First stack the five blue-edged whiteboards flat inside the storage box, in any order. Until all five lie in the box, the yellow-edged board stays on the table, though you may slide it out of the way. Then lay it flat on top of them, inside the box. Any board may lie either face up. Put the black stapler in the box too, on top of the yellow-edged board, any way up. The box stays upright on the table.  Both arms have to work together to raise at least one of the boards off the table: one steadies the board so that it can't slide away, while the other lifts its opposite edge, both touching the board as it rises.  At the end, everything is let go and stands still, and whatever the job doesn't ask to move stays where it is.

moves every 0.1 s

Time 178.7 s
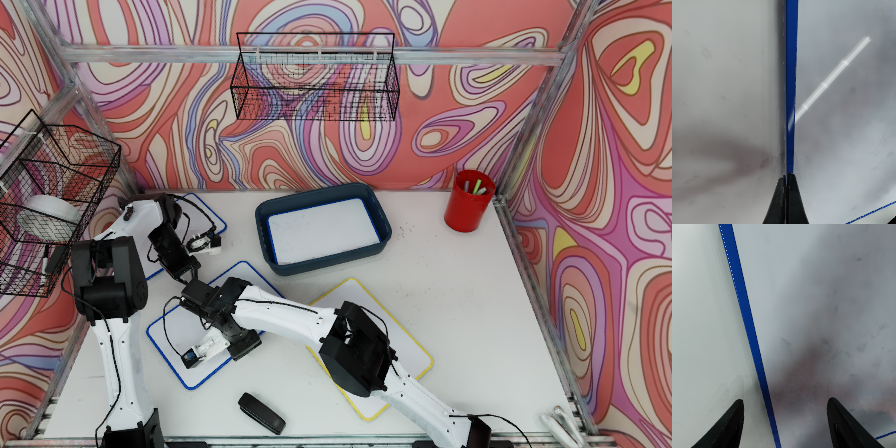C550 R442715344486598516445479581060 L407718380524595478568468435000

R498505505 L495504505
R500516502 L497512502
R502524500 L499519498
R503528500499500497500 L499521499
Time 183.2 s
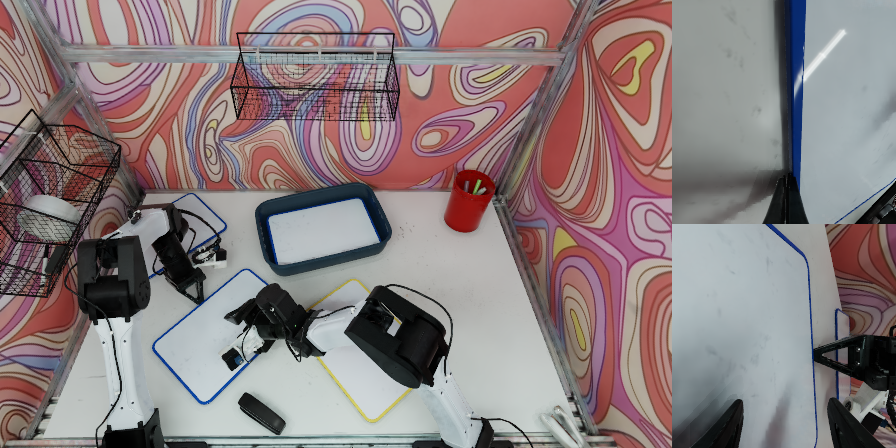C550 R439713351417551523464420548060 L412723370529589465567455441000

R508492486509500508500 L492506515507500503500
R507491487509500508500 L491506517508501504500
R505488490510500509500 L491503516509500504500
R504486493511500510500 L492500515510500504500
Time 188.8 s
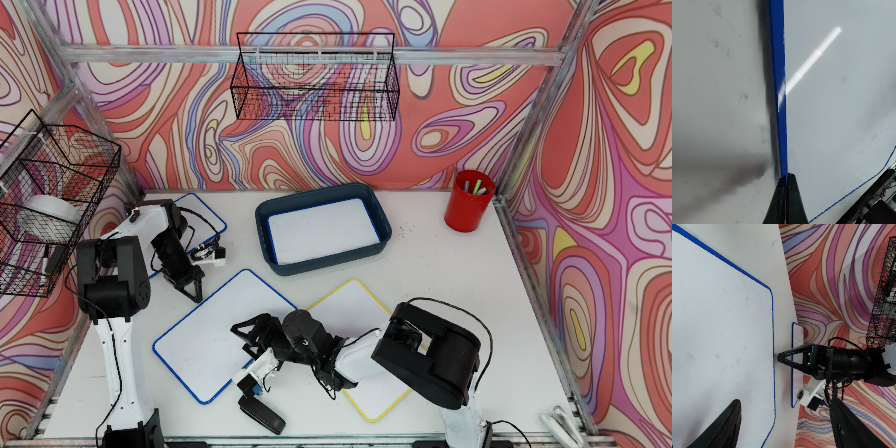C550 R447700338409530528478407530063 L412719369529588463567453443000

R503500501 L494486509506500501500
R503500501 L495487508506500501500
R502499501 L496489505505500501500
R501498501 L497491504504500501500
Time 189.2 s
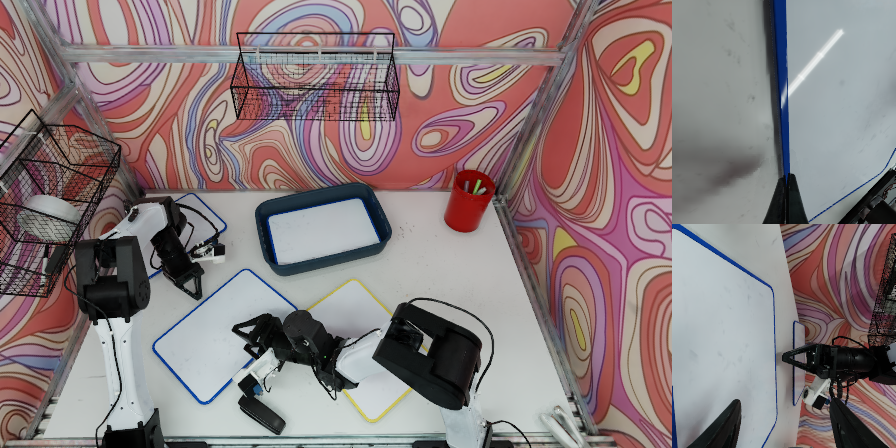C550 R447700339409531529478407531063 L412717371529589465567455441000

L497492503503500500500
L497495502
L498499501
hold
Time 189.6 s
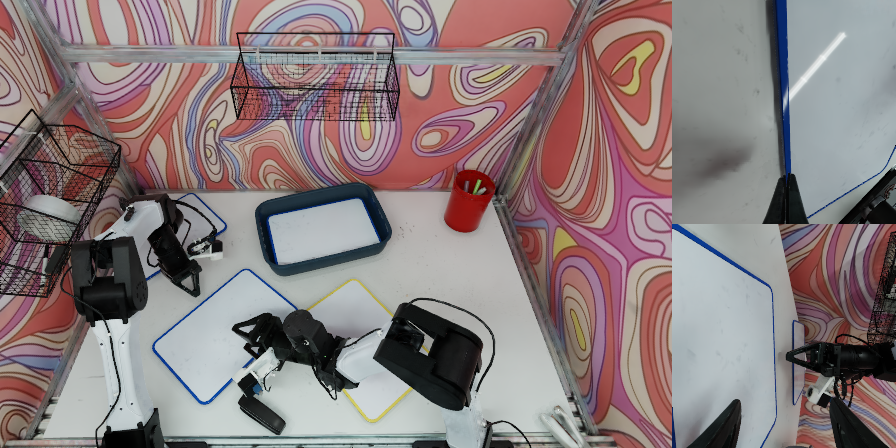C550 R447700339409531529479407531063 L411716372529590467568456441000

hold
hold
R497511502496501494500 L500502501501500501500
R495522505492503488500 L500502502
R491523507490504486500 L500503502502499501500
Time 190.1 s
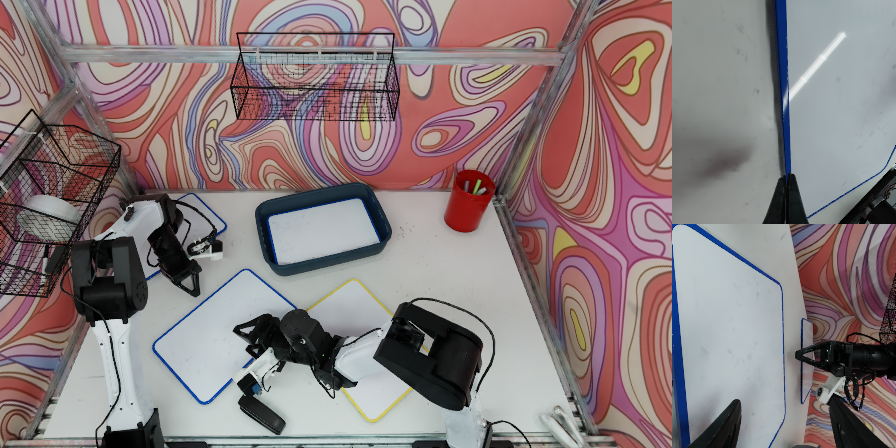C550 R447702339412537529474410535063 L411716372529590467567456440000

R489520507490504486500 L500503502503499502500
R490523506490504486500 L500504502503499502500
R492529505490503484500 L499504501503499502500
R491534505488504481500 L499506501502498502500
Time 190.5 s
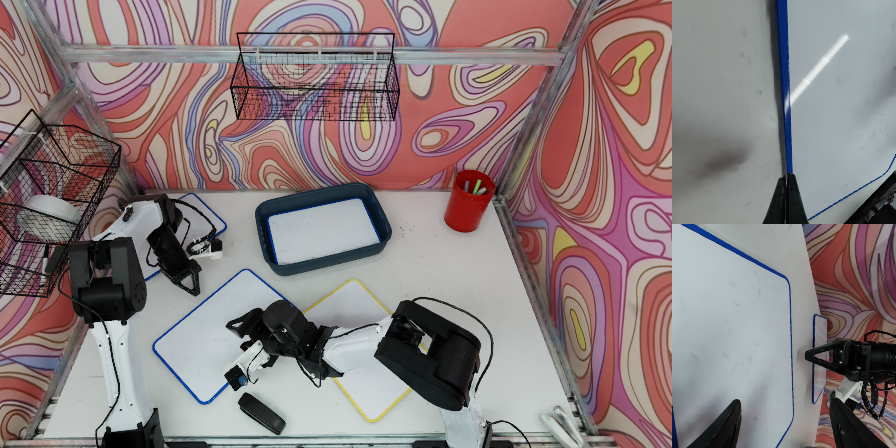C550 R444703341417547529467416542063 L411715372529591470568458439000

R491536506486506478500 L499507501502498503500
R494535504485507475500 L499507501503497503500
R498534502485507473500 L499507501503497503500
R506534498485507471500 L499506501504497504500
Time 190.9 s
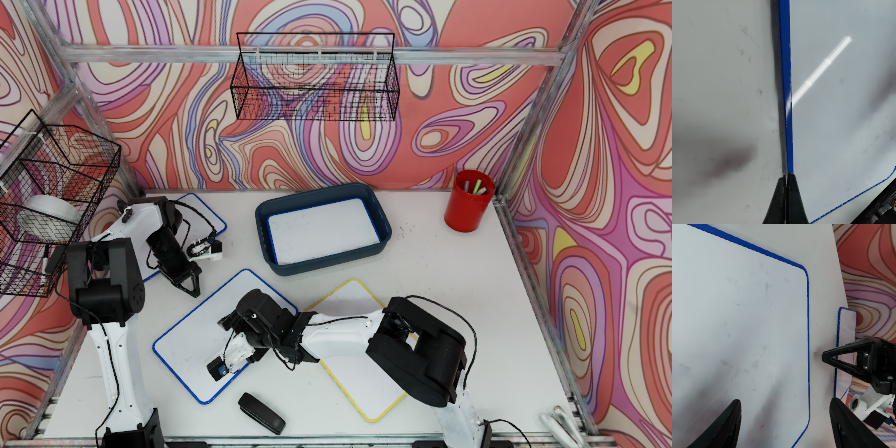C550 R439705344428564528456428553063 L411716372528592472569460439000

R512534496485508470500 L499506502504496504500
R518533493485508469500 L499507502504496504500
R522530491486508469500 L499507503504496503500
R527526489487507469500 L499508503504497503500
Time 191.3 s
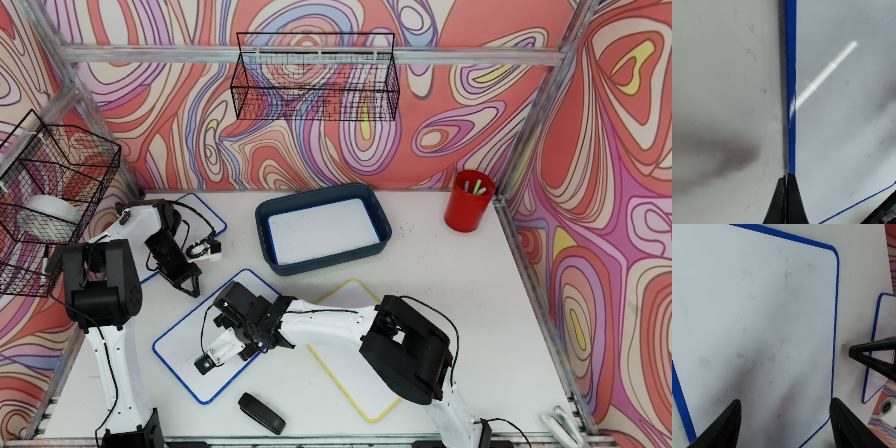C550 R440706343447581525446445564063 L411717372528593476571463439000

R531523487487507468500 L499508503504497503500
R532520486488507469500 L499507501503497503500
R532519486489507470500 L499506500503497503500
R529520487491505476500 L499506500502497503500
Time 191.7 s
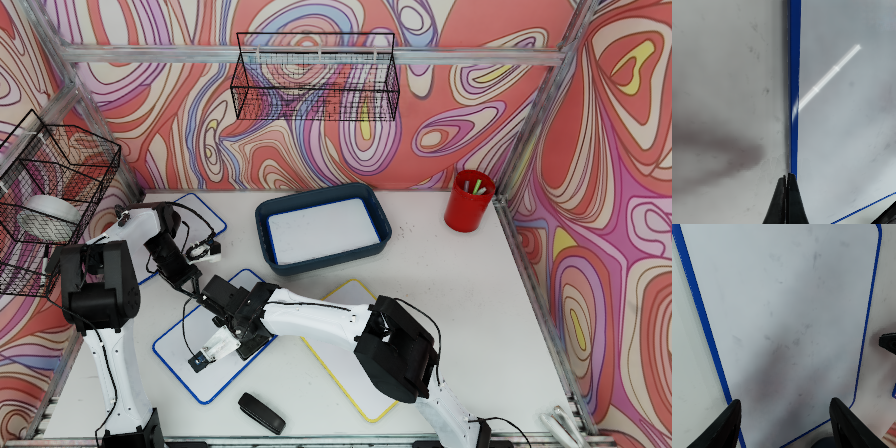C550 R445705341467592521441463571063 L411717371527594478572465440000

R523526490493503480500 L499505501501498503500
R517529493494502484500 L499505502501498503500
R510529496495501488500 L500505502
R506527496496501490500 L500505502
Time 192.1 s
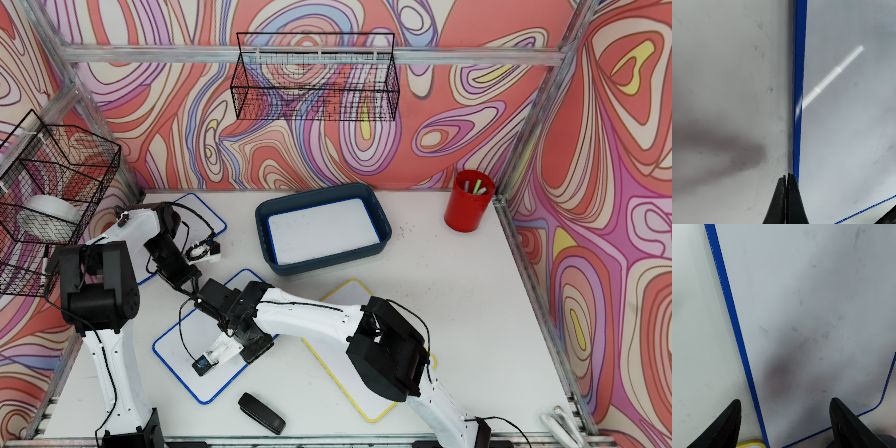C550 R448709340477596518439472574063 L411718372526594479573466440000

R504524497497501492500 L499505501
R502522497497501493500 L500503500
R502521498497500493500
R502519498497500494500
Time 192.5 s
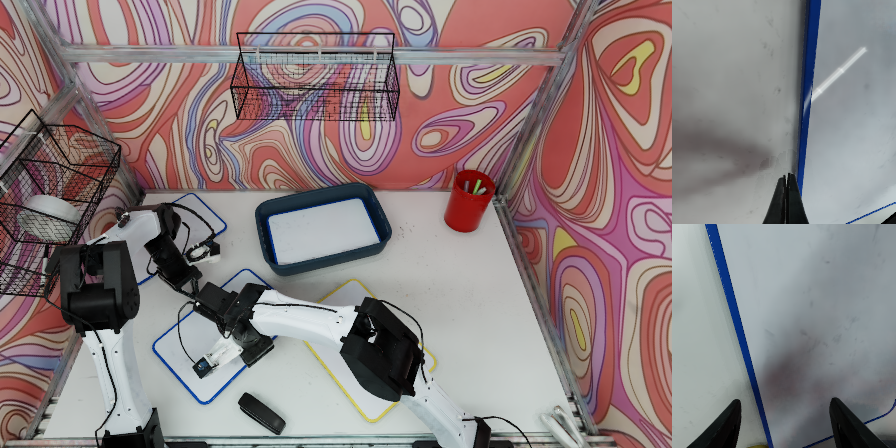C550 R449712340481597517439475575063 L410719372525595480574468441000

R502517498497500494500
R503515498498499495500
R502514498498499495500
R503515497498499495500
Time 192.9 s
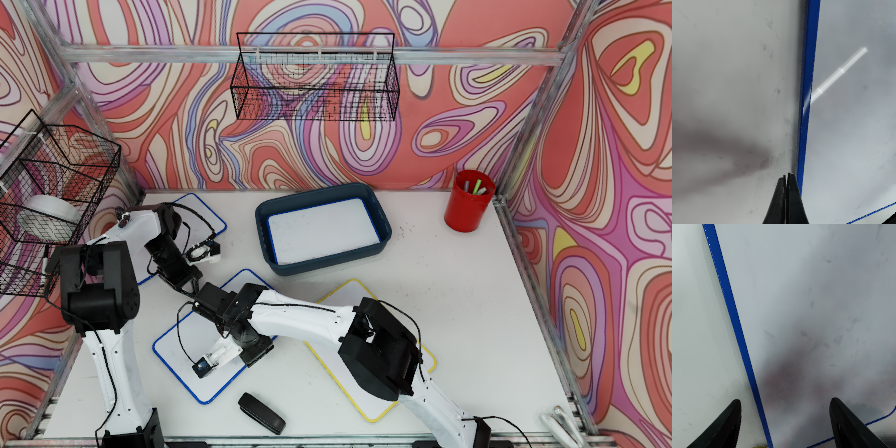C550 R449712340482597517439476576063 L410719372525595480574468441000

R503515497498499495500
R503513497498499496500
R502508498499499497500
hold
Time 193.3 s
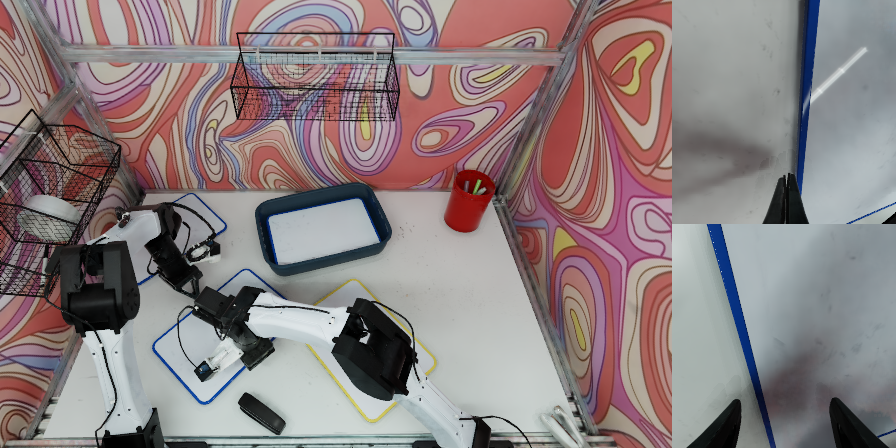C550 R449716339485598515438479576063 L410719372525595480574468441000

hold
hold
hold
hold
R501505500 L500505499
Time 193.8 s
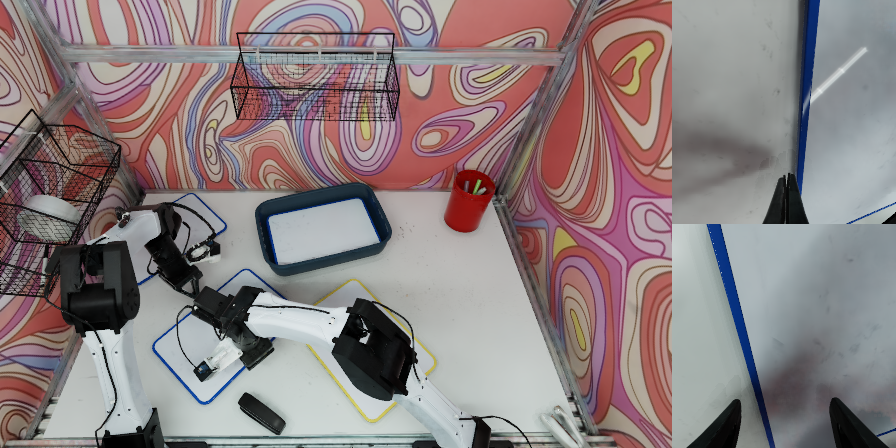C550 R449716339485598515438479576063 L410719372525595480574468441000

R502510500 L501510499
R502514500 L501514500
R503518499 L500514502
R501517500 L500515504
